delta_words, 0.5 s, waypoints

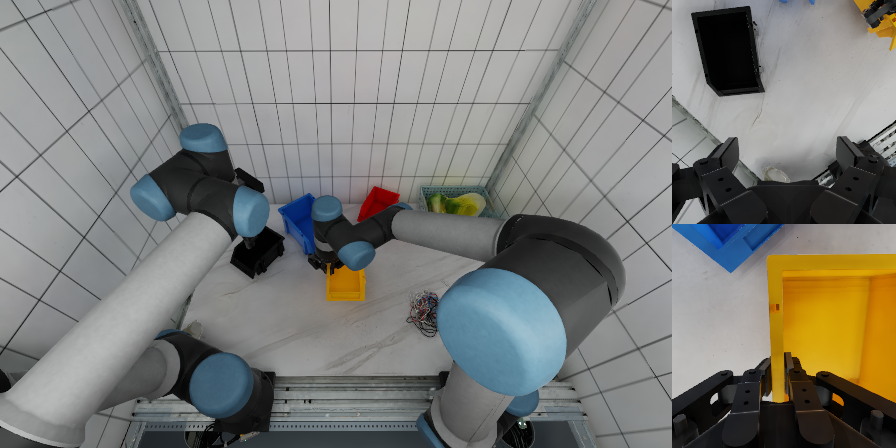R -27 782 478, 0 100 0, 100 0 0, 7. L -258 578 458, -2 100 -2, 76 0 -65, 85. Camera 898, 0 76 65, 100 1 0

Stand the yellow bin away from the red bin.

R right 2 away 3 tipaway 0 close 7 L right 0
